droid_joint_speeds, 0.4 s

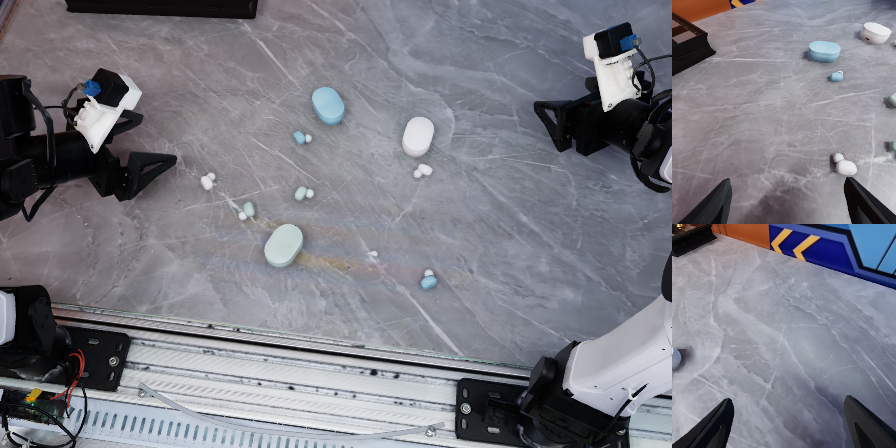R joints -18 96 46 5 -42 -34, 412 -324 90, 73 46 -51, 55 -84 2, 81. L joints 8 69 18 6 42 33, 282 230 69, 63 -59 -51, -69 -73 -1, 80. Camera -99 -70 701, 42 5 -91, 13 -99 0

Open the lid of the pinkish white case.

[0.00, 0.01, 0.00, 0.01, -0.01, 0.01, 0.13, 0.01, 0.00, 0.03, -0.14, 0.12, 0.14, 0.14]
